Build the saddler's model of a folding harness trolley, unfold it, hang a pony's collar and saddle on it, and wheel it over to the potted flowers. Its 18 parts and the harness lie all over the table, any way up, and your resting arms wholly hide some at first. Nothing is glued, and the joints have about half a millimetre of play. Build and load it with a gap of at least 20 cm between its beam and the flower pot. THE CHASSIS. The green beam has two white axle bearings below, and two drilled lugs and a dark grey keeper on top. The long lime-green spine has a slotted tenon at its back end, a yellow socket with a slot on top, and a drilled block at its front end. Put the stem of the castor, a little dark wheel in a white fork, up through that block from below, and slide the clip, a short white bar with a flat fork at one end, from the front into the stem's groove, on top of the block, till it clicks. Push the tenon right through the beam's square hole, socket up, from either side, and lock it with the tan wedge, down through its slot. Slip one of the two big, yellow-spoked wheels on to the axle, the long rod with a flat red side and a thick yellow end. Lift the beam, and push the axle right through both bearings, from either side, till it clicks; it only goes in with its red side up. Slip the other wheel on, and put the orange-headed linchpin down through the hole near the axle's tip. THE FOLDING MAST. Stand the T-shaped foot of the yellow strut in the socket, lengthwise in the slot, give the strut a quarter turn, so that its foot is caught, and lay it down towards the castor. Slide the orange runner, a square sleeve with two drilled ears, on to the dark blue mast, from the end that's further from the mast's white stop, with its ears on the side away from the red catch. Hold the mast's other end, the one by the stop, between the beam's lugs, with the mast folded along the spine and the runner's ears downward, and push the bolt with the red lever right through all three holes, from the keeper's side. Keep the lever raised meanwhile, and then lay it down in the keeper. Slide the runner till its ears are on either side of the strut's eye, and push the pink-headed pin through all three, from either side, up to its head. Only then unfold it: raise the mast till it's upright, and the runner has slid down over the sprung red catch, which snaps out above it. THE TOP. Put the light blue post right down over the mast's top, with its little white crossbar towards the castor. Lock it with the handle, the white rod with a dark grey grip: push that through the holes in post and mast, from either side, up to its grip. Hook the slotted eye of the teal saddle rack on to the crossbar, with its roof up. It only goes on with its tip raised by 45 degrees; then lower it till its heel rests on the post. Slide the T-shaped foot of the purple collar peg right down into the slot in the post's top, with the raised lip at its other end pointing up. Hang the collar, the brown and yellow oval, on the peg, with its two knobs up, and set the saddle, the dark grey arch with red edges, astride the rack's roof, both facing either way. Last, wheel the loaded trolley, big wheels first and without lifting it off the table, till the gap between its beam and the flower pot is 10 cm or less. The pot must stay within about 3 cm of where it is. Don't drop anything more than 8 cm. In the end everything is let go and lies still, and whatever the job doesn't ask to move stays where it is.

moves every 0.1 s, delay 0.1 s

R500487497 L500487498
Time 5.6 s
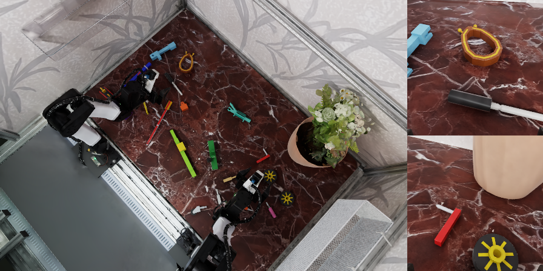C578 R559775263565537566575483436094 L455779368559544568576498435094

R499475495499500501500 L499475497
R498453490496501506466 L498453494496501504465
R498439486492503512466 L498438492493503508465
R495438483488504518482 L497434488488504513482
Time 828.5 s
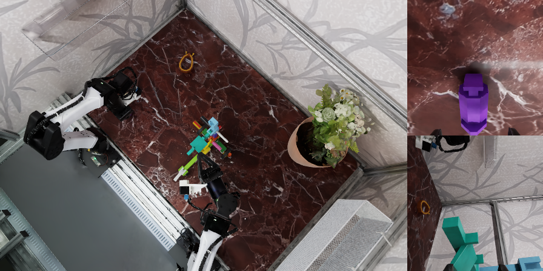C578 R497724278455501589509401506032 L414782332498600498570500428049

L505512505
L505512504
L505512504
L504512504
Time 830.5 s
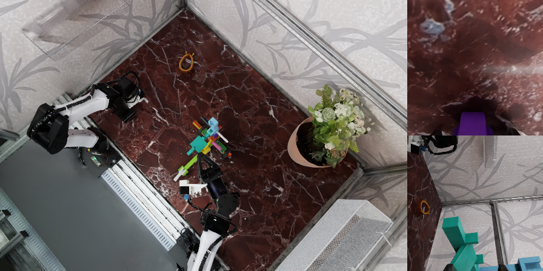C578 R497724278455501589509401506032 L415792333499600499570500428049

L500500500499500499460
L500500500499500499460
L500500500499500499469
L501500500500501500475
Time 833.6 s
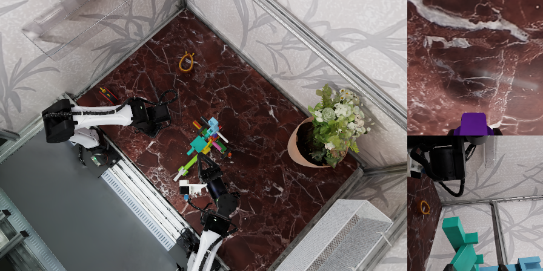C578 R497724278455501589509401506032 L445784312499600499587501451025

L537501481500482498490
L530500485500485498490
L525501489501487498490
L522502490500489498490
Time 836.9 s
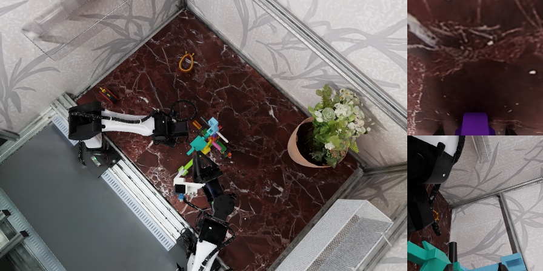C578 R494711277460506591533408521032 L461792303499600499596500471045

R489492500481511521518 L501483500
R488494500482512521510 L503479500
R489496500482512520500 L506475501501500497500
R489500500483513520500 L506471502501498496500
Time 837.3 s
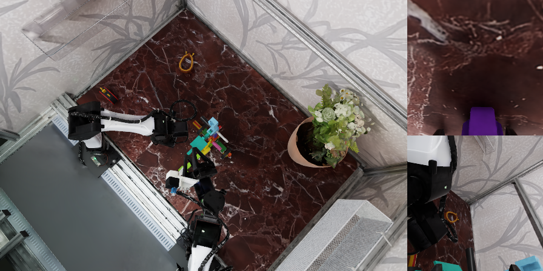C578 R489709277464515592552421533049 L460791303497600499596502471045

R489502501483514520500 L504469504501497495500
R488506502484514519500 L501461511501494493500
R489508503484515518500 L500454518501492491500
R494506503488513513500 L501459517501492492500
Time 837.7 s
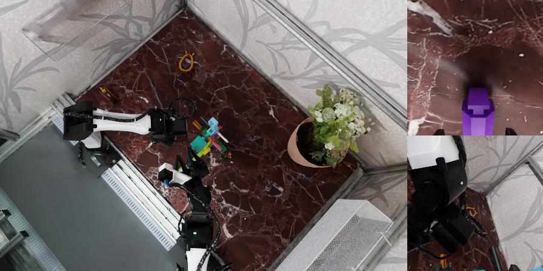C578 R483711278470525592569438539050 L461784304501600499596499474045

R495507503490513512500 L499460522502491492500
R495507503492513511500 L496462524502491492500
R492506504492512511500 L495460528502491492500
R490509505492512511500 L496457531502490490500
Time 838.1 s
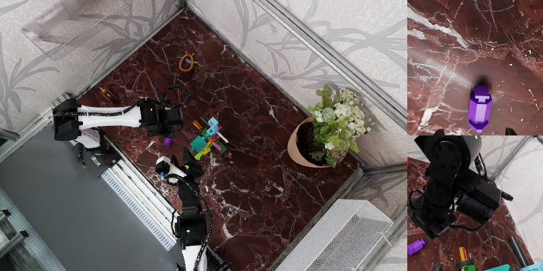C578 R481715279476532592578450538050 L460776309506600500598494481045

R490512505492513512500 L497457532503490489500
R490511505493513511500 L496460531503491490500
R489516505493515512500 L495461533504491489500
R487524506492517512500 L495461535505491488500
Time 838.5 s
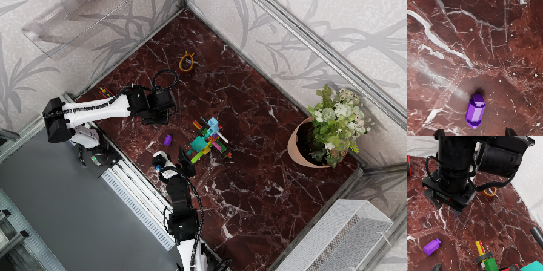C578 R475721280482540590587464534050 L458764320515599504599485497045

R490522505494515510500 L496468529504493489500
R491528506494516510500 L499475521505495490500
R491530507496517510500 L502482514505496491500
R489527508497516510500 L503486512505496491500
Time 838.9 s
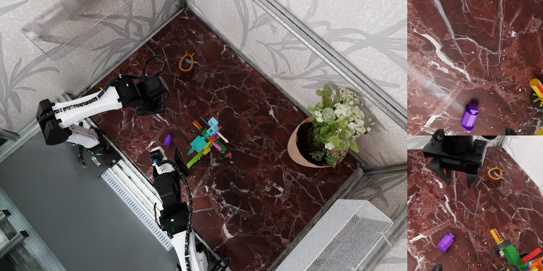C578 R471731282490547587594475525050 L456758328521597508598479506045

R488530508498516509500 L503488511504497492500
R490529509500517509500 L503490509503498494500
R488533509500517509500 L503491506503499495500
R488535509501516509500 L503491505503499495500
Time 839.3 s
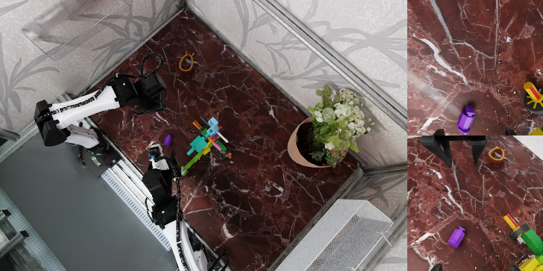C578 R466743283498553585598483513050 L456757329524597510597476508045

R489534510503516508500 L503491505503499495500
R489533510504516508500 L503491505503499495500
R493518508505512506500 L503492504502499496500
R494518508506512506500 L502495503
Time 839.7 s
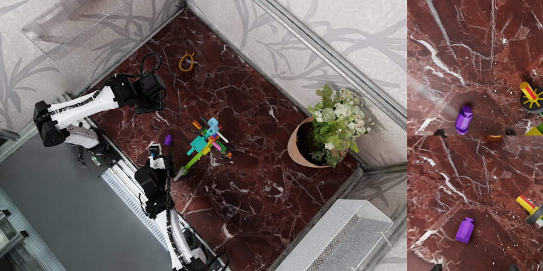C578 R462758285506556583599489500050 L456756330526596511596473508045

R494520508506512506500 L501498502
R490532509505513505500 L501499501
R493525505504510503500
R495522505505510503500
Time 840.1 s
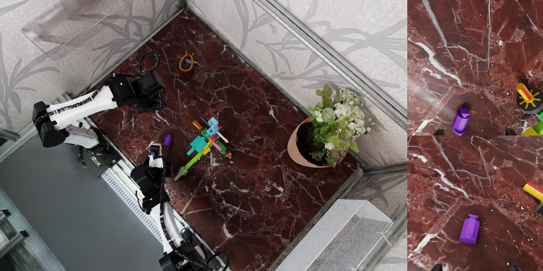C578 R460768287512556582599493490050 L457755331527595512596472508045

R496516506507509504500
R495519507507509504500
R496520504505508503500
R496514503505507502500
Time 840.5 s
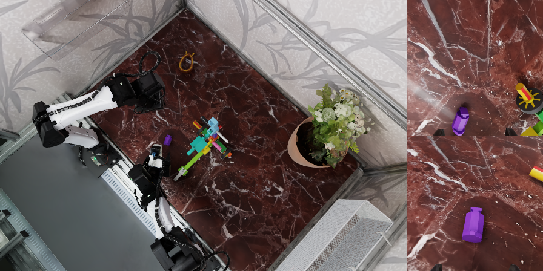C578 R459776288517554582598496482050 L457755331527595512596471508045

R497508504505506502500
R498507503505505501500
R498506503504505501500
R498506502504505500500
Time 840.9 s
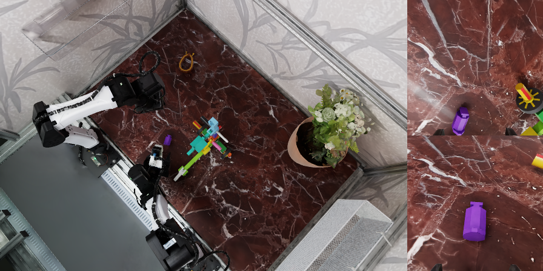C578 R458780289520553583597499477050 L457755331527595512595471508045

R498506502504504500500
R498506502504504500500
R498504502504504500500
R498502502503503499500
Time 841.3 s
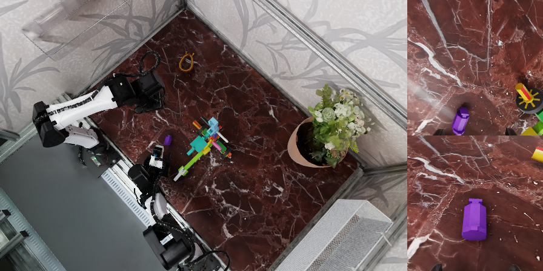C578 R458783290522552583597501474050 L457755331527595512595471508045

R498499501502502499500
R498497501
R498497501
R498497501
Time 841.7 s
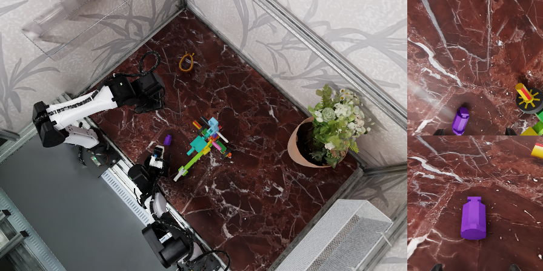C578 R458784290523551583596501472050 L457755331527595512595471508045

R498497501
R498498502
R498498502
R499498502
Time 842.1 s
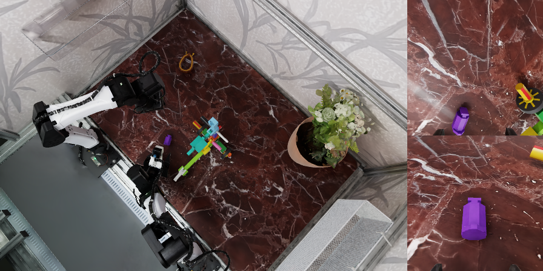C578 R458784290524550583596501472050 L457755331527595512595471508045

hold
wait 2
R502503506
R504506511
R506509516
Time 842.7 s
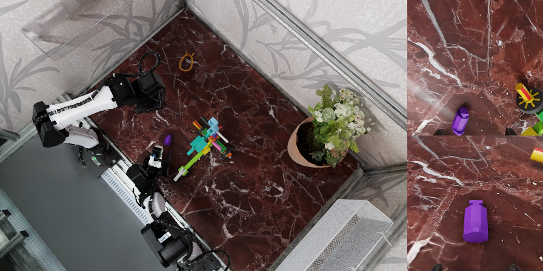C578 R457784291524550583596501472050 L457755331527595512595471508045

R507510518
R507509519500500500500
R505508518
R503506514
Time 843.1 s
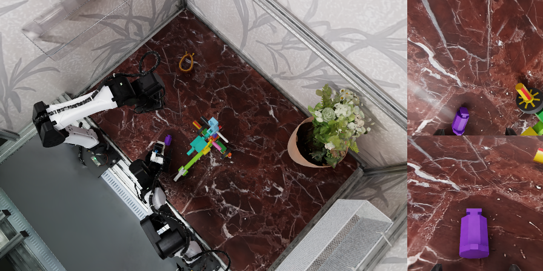C578 R459787295526549583595500470050 L457755331527595512595471508045

R503506512
R503505511
R502506511
R503506510
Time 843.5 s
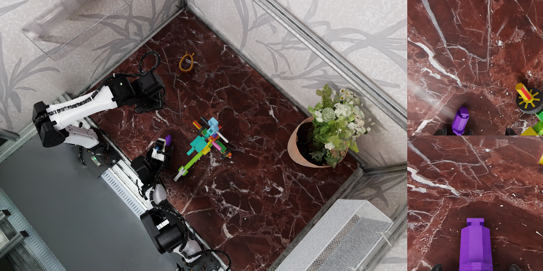C578 R460788299527548583595500470050 L457755331528595512595471508045

R503506509
R503506509
R502505507
R501504505
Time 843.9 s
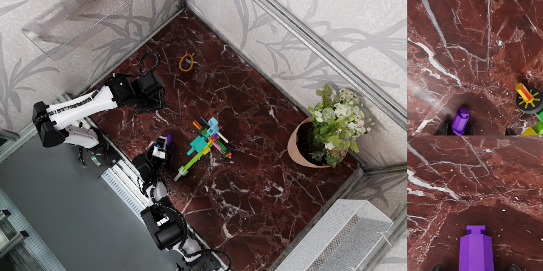C578 R461789301527548583595500470050 L457755331528595512595471508045

R501503503
R502503502
R502503502
R501502501
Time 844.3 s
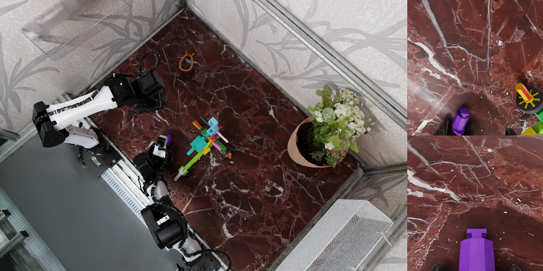C578 R461790302526549583596501470050 L457755331528595512595471508045

hold
hold
hold
hold
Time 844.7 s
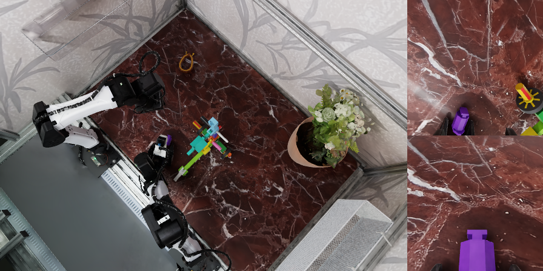C578 R461790302524549583596501471050 L457755331528595512595471508045

R500500499500500500460
R501500499500500500460
R501500499500500500469
R501500499500500500476
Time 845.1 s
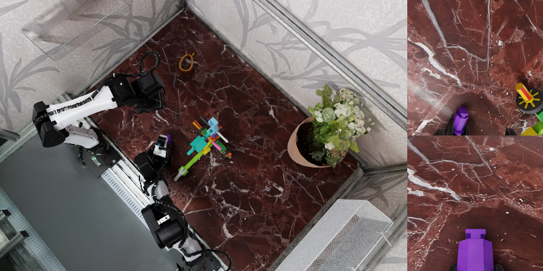C578 R461790302524550583596501472025 L457755331527595512596471508045

R501500499500500500476
R501500499500500500476
hold
hold
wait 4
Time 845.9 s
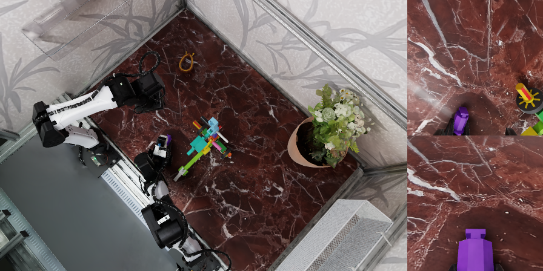C578 R461790302524549584596501472025 L457755331527595512596472508045

R500496500 L501494500500503497500
R500493500 L501489499500506494500
R500489500 L504481497500511488500
R500485500 L507474496500514485500
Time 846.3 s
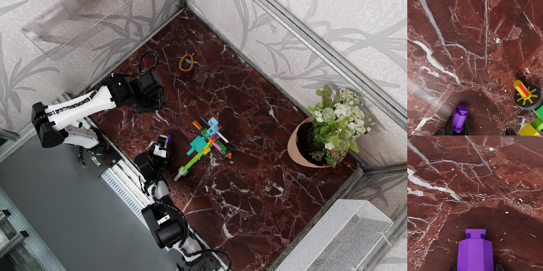C578 R461790302524549584596501472025 L457754330531595510595469506045

R500482500 L511471495501518482500
R499479501 L516471494501520481500
R497469497503497500490 L520469494503521480500
R495460493505494499490 L522467494504521479500
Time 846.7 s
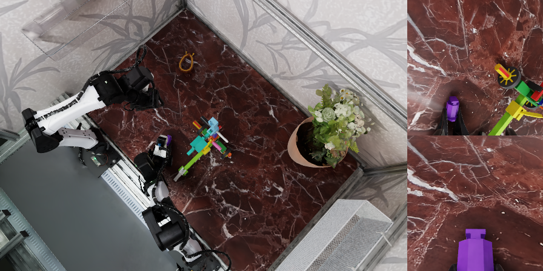C578 R461788301525550583596500472025 L458746329546589505589455495045

R496451489506493498490 L522468495505519480500
R497447488507493497490 L521470496505517481500
R497448487506493496490 L520472496506516482500
R499451486505493496490 L519474497506515483500
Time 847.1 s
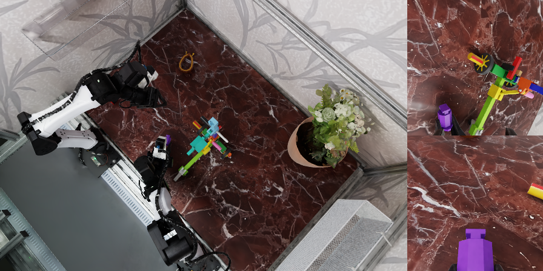C578 R462775299521545587597500476025 L462738327560580498579441481045

R500453485503494495490 L519473498507515483500
R502453485503494495490 L519472498507514483500
R500467488502495496490 L516477499507511486500
R502468488501496496490 L515477499507511486500
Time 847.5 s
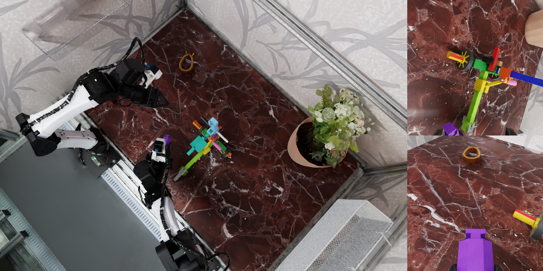C578 R464760295519539590598498480025 L465733325568573492568433470045

R504468488500496495490 L515476499508511485500
R506460487501496495490 L517473499508512483500
R504465490502497497490 L515477500508510485500
R505462492502498498490 L515476500508510485500
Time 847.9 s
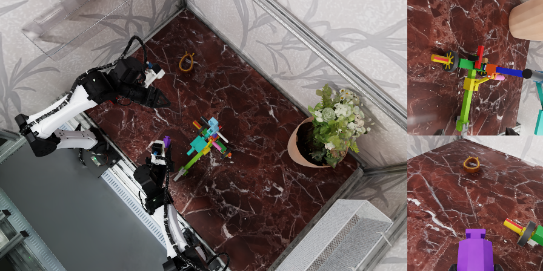C578 R466751292517537591598495484025 L468729324574566489559428463045

R507460493 L515475500509511485500
R510450493502499498490 L516473499509512483500
R508455495504500499490 L514476500508510486500
R510456495503500499490 L514476500509510485500
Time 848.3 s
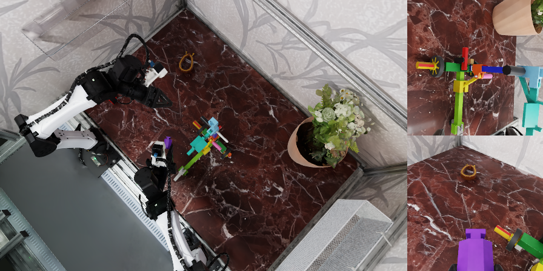C578 R468741290517535592598493484025 L471725323579560485548425455045

R512459495 L515476499509511485500
R516453494501501499490 L516474499510512483500
R512457494 L514478500509510486500
R512457494502502500490 L515478500510510485500
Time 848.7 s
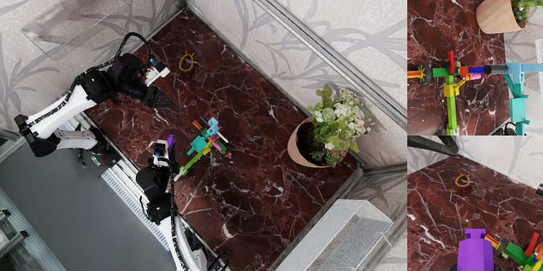C578 R472730289519534592598492483025 L473720322583553481537423448045

R515460494499503500490 L516477499510510485500
R519454495499504500490 L517476498511512483500
R515462495 L515481499509510486500
R517464494499503501490 L515481499509510486500
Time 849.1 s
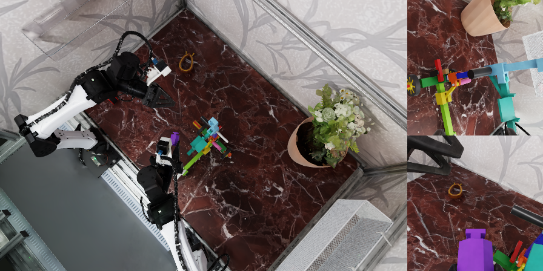C578 R477719289523533591597491479025 L476716321586545478525423442045

R519465494497504502490 L516481498510511486500
R524456496498506503490 L517480498511512484500
R516466497499505503490 L514483499510510486500
R517475499496506504490 L514482499510510486500
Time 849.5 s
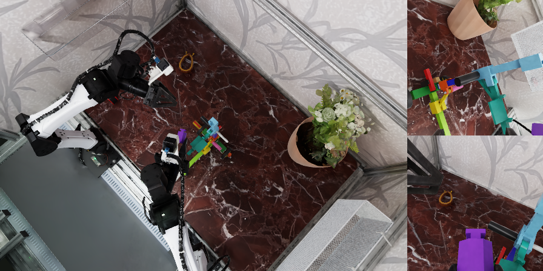C578 R484706288527533590596493473025 L478712320588539473514424436045

R521482501493508504490 L514481498511511485500
R528474503493512505490 L515481497512512484500
R532471504493515507490 L516478497514513482500
R533474504493517509490 L516477496515514480500
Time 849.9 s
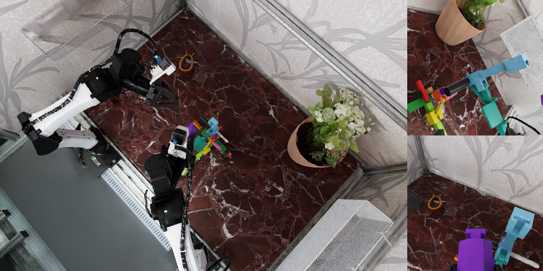C578 R491698291535538586593494465025 L481709319589532469502428431045

R527487501493515507490 L514479497513512482500
R526499500491516507490 L513480497514512481500
R524504500491516506490 L512482496514512482500
R524500502493516505490 L512485496514511483500
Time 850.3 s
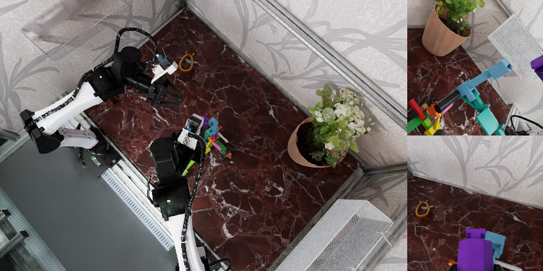C578 R499692295543545578588499452025 L484704319590524463486435425045

R522504500494516504490 L510489497513511484500
R518506497495515503490 L509492498512510485500
R516506497496514503490 L507494499511509487500
R514505497497513502490 L507497500510508489500
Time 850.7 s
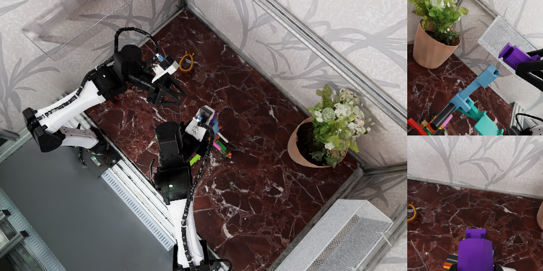C578 R505693298551551569581500441025 L486701318589517458473445421045

R513503496498512502490 L506500500508507491500
R510503495498511501490 L506502500508506491500
R510504495498511501490 L505502500508506491500
R509505496498511501490 L504503500508506491500
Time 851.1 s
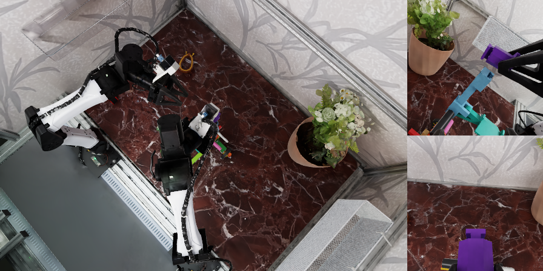C578 R507695299555554563575501434025 L486699317588513454465451420045

R509505496498510500490 L504504501507505492500
R507503494499508499490 L504506501505504494500
R506501492499506499490 L504506502504503496500
R506498493500505499490 L504506503504502497500
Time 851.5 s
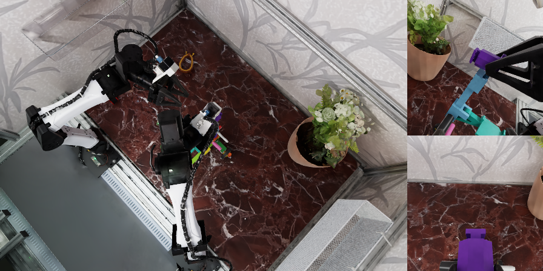C578 R508697300558556559571501430025 L487699317587511452461456419045

R505497494500504499490 L504506503503502497500
R505497495500504498490 L504506503503502497500
R504497496500503498490 L503505503502501498500
R502500498 L501503502
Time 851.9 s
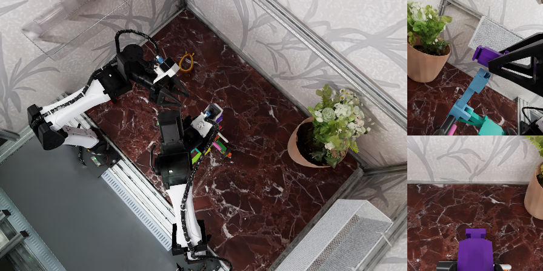C578 R509696299560556558569500428025 L487700317586510451459458419045

hold
hold
hold
hold
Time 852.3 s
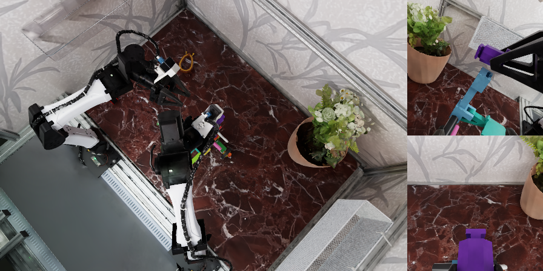C578 R510696298561555556568499427025 L488700317586510450458460419045

hold
R498500499
R496501498501500499490
R495502498
R493500497502499498490
R492492494505499499490
